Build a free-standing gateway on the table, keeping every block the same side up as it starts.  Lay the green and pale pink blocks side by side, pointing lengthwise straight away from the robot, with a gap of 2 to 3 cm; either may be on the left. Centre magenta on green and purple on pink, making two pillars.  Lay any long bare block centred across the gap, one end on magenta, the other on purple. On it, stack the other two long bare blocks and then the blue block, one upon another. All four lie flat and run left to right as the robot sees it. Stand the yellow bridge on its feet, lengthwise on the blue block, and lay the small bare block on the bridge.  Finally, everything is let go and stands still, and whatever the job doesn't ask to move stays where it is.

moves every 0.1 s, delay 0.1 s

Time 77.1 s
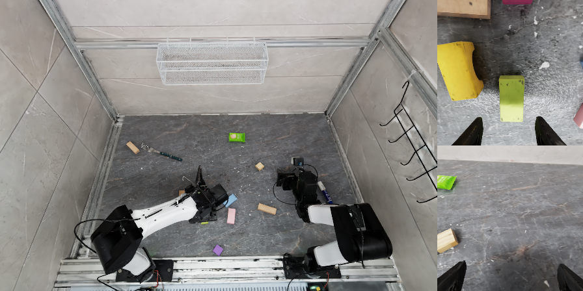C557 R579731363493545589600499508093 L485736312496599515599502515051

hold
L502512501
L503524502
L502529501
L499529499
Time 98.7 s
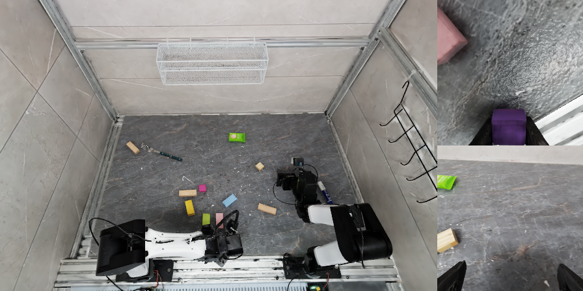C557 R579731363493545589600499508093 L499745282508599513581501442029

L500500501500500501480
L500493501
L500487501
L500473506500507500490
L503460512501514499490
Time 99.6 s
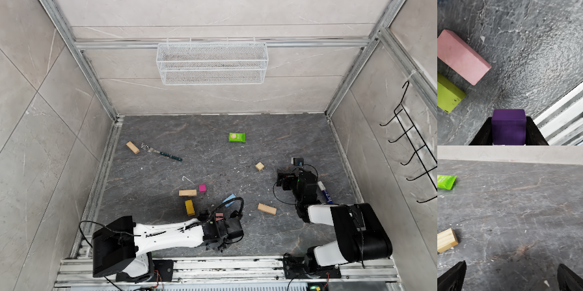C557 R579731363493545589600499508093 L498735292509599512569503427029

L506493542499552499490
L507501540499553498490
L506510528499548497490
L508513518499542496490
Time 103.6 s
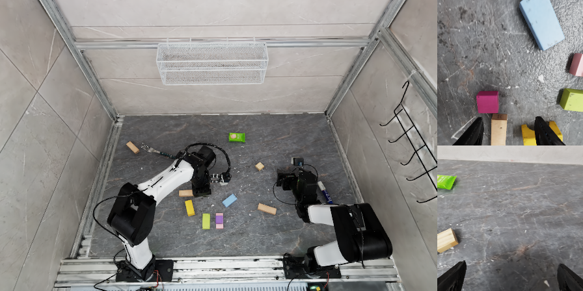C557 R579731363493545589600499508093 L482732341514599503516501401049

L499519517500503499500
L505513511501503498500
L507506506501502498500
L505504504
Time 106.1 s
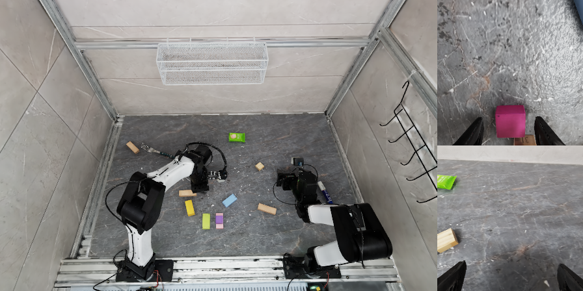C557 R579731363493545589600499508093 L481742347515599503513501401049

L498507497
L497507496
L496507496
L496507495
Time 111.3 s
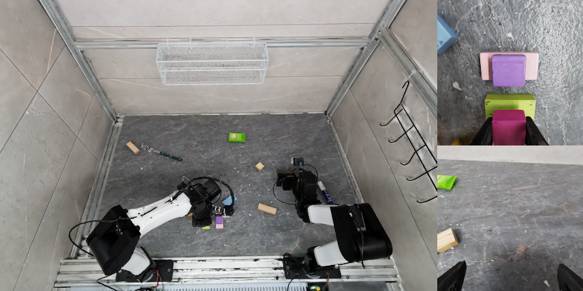C557 R579731363493545589600499508093 L486737311515599501504501400029

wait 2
L500504499
L500506499
L500509499
L499510498
L498513497
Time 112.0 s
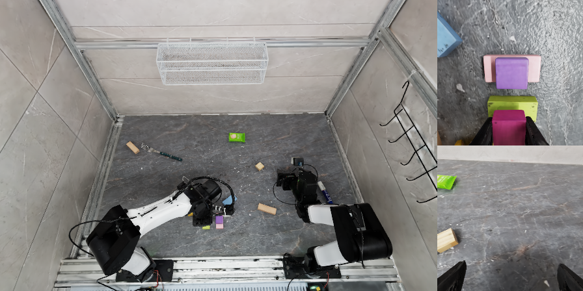C557 R579731363493545589600499508093 L486737312516599502504502400029

L496515495
L495515494498501502490
L494514493497501503490
L495513494497501503490
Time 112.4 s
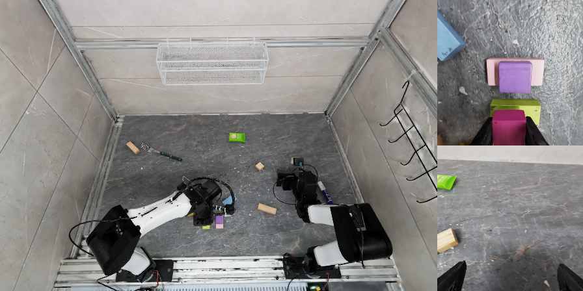C557 R579731363493545589600499508093 L487737313517598504504503400029

L495512494497501503490
L495512494497501503490
L495512494497501503490
L495511494497500503490
L496507495
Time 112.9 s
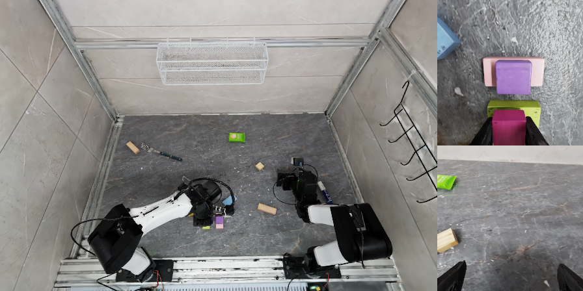C557 R579731363493545589600499508093 L487739312516599502504502400029

L498503498
hold
hold
hold
L500500499500500500517
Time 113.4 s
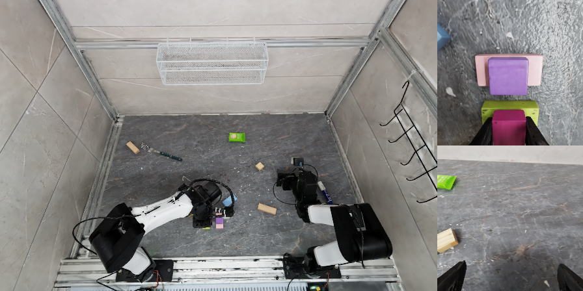C557 R579731363493545589600499508093 L486740311515599501503501400029

L500500499500500500518
L500500500500500500515
hold
hold
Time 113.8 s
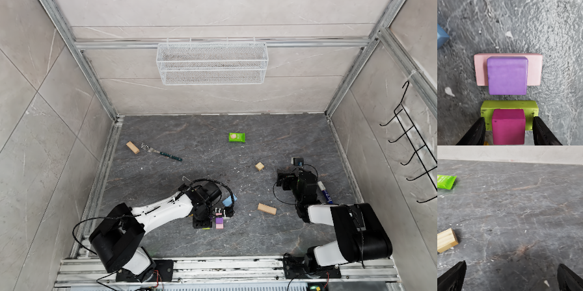C557 R579731363493545589600499508093 L486740311515599501503501400045

hold
L500495500
L500491500
L500476500
L501462501
L490456522502500494500
L477458540502499489500
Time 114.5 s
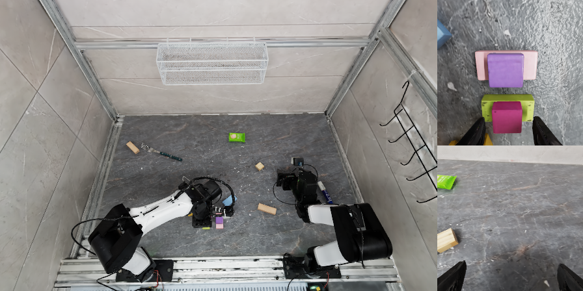C557 R579731363493545589600499508093 L486736311514599500503500400045

L461475553500499488500
L458487557500501487500
L466498553501505486500
L472507550501507486500
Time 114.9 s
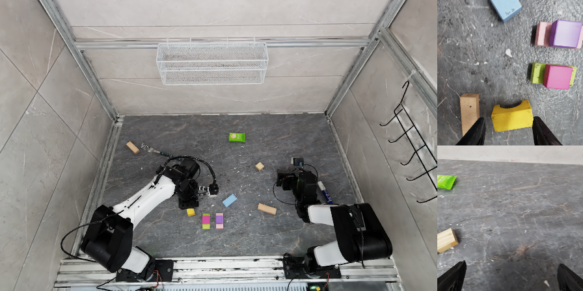C557 R579731363493545589600499508093 L473730328524597503512500401045

L484512539502508486500
L493514531504507487500
L501509520505507489500
L505505513505505492500
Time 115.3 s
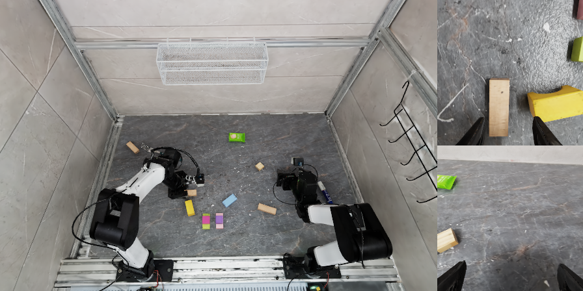C557 R579731363493545589600499508093 L464737339533594500511497401045

L505501506503504494500
L503500503501502496500
L501500500500501497500
hold
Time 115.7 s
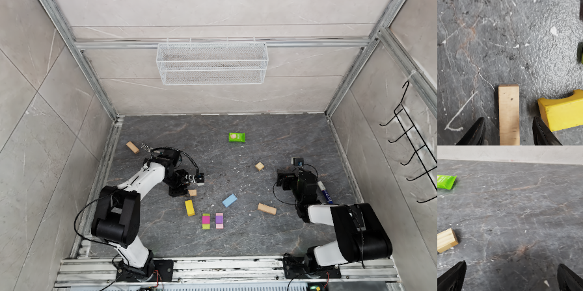C557 R579731363493545589600499508093 L465738341536593503507500400045

hold
hold
hold
hold
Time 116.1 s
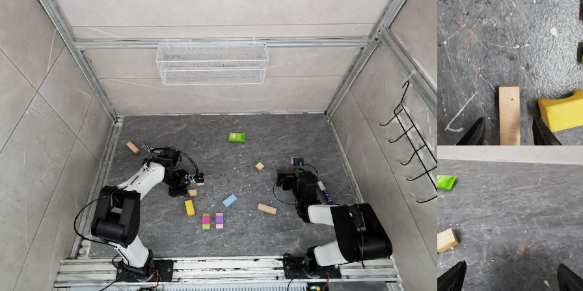C557 R579731363493545589600499508093 L465738341538593503507500400045

hold
hold
hold
hold
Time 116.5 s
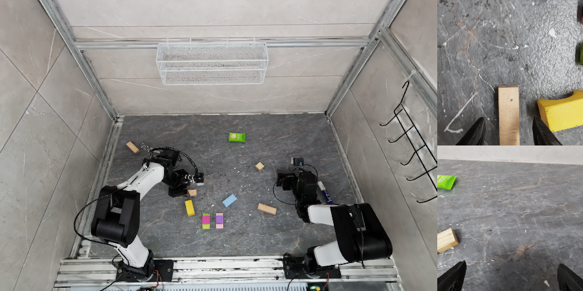C557 R579731363493545589600499508093 L466738341539592502506500400045

L499510501
L499520501500499500500
L499523501
L500520502
L501509506
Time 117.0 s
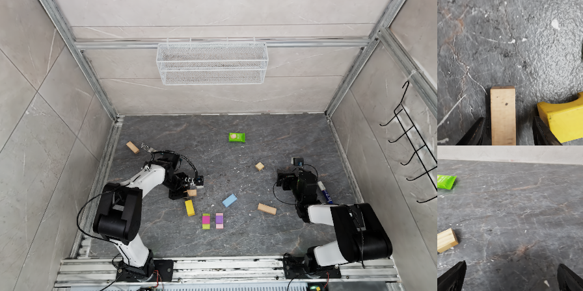C557 R579731363493545589600499508093 L465743340538592500507497400045

L501502507503499499500
L501500506
L500500503
hold
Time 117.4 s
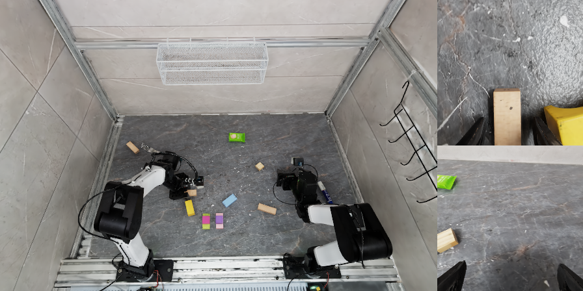C557 R579731363493545589600499508093 L465745341539592502507500400045

hold
hold
hold
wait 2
L500500500500500500460
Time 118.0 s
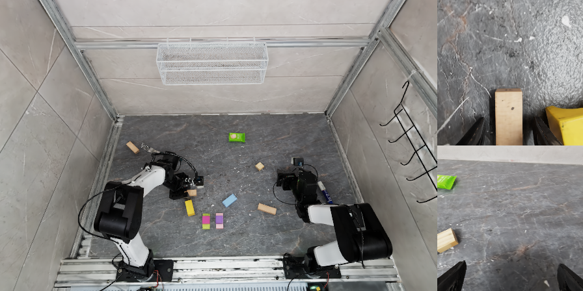C557 R579731363493545589600499508093 L465745341539592503507500400045

L500500500500500500460
L500500500500500500480
L500500500500500500483
L500500500500500500483
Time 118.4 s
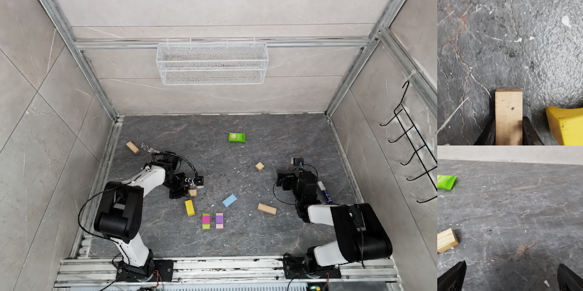C557 R579731363493545589600499508093 L465745341539592503507500400023

L500500500500500500483
L500493500
L500487500
L504467496
L508446493
L524437479502501500490
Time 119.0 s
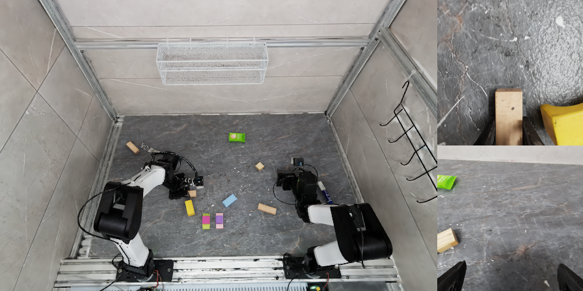C557 R579731363493545589600499508093 L465743340539592501508498400023

L538439463
L548460444499502501490
L548478438497500503490
L542499441497498504490
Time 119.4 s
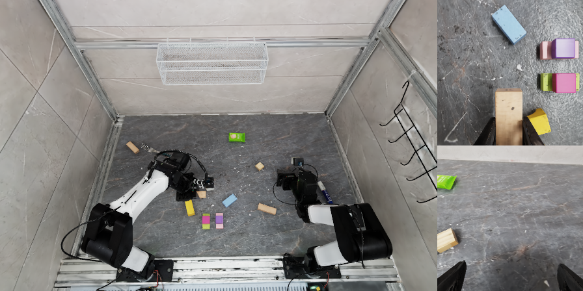C557 R579731363493545589600499508093 L479725329542591502501502400023

L539510447498496504490
L528517468502494503490
L520518487504493501490
L512513504506493499490
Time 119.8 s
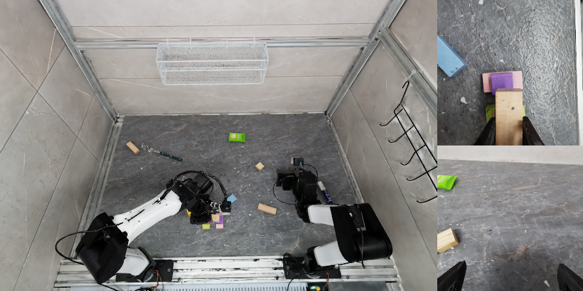C557 R579731363493545589600499508093 L491730309537593494497494400023

L508509511507494498490
L507504511507497498490
L505503509506498499490
L505500508505499500490
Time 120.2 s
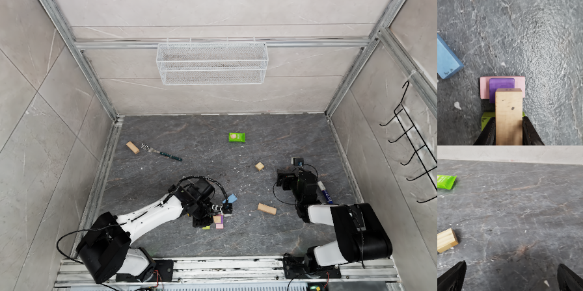C557 R579731363493545589600499508093 L492734310539592498503496400024

L504500506504500500490
L503500505504500501490
L503499505504500501490
L502498505504500500490
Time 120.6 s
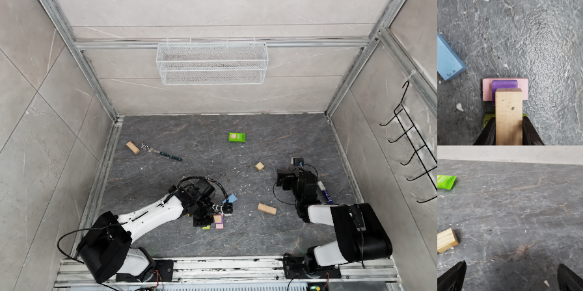C557 R579731363493545589600499508093 L492734310539592499503498400024

L501498504
L501498503
L501498501
hold
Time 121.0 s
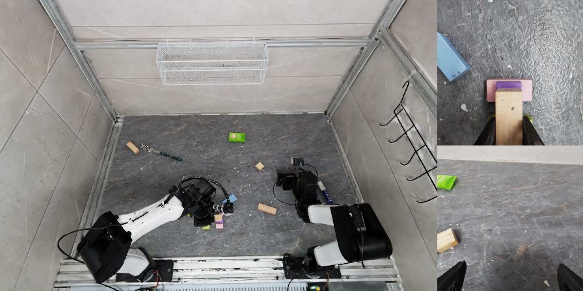C557 R579731363493545589600499508093 L493734311538592501503500400024

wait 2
L500502500
L500505500
L500507500500499500490
L499508499
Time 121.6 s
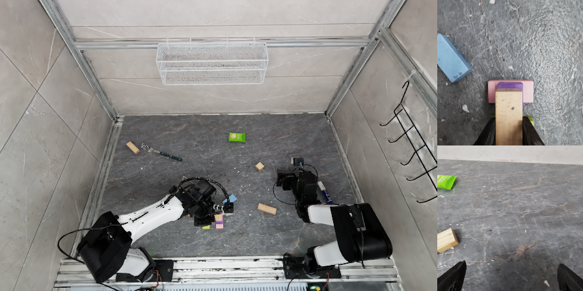C557 R579731363493545589600499508093 L493735312539592502504501400024

L500508499
L500507499
L499507499
L498506499
